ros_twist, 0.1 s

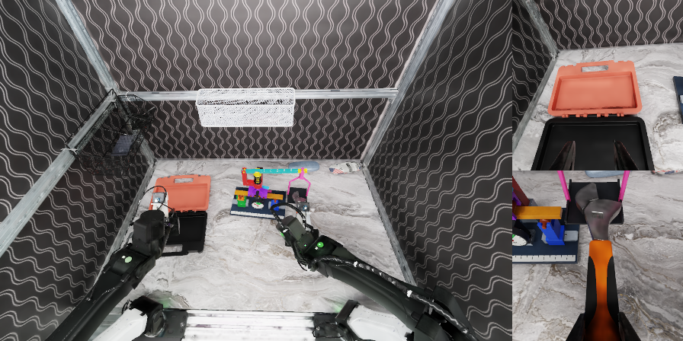R 276 -171 150, 73 -9 -67, -11 -99 1, 26. L 294 284 222, 88 17 -44, 12 -98 -14, 35. Camera -82 -44 870, 66 4 -75, 3 -100 -3

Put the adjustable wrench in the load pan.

right_twist: {linear: {x: 0.000, y: 0.000, z: 0.000}, angular: {x: -0.01, y: 0.00, z: 0.02}}
right_gripper: {position: 0.000}
left_twist: {linear: {x: 0.000, y: 0.000, z: 0.000}, angular: {x: 0.00, y: 0.00, z: 0.00}}
left_gripper: {position: 0.035}
